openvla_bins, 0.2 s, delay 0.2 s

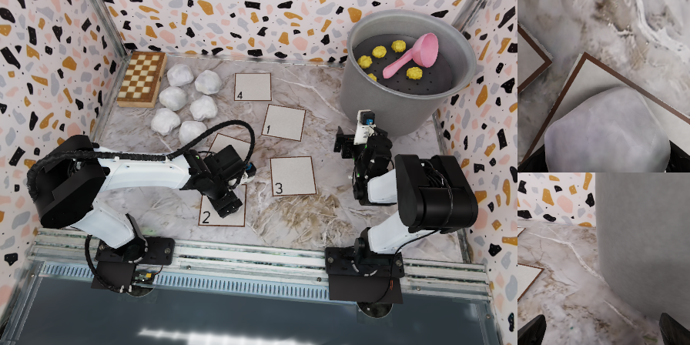R 285 -126 894, 3 -73 68, 100 -3 -8, 92. L -91 73 880, 21 32 92, 54 75 -38, 84. Camera 844, 0 -46 -89

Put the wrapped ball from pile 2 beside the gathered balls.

128 128 128 128 128 128 255 129 128 127 129 128 127 211
